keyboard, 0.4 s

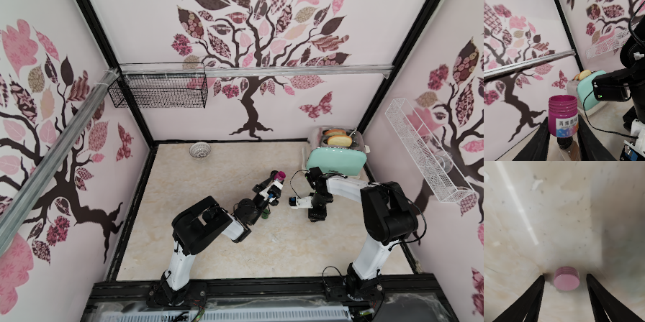R 300 876 421, 1 100 -2, 19 1 98, 61. L 126 676 468, 61 -24 76, 78 37 -50, 32. Camera 890, -1 77 64, 100 1 0

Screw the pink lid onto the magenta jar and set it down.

R> f1 L> x12
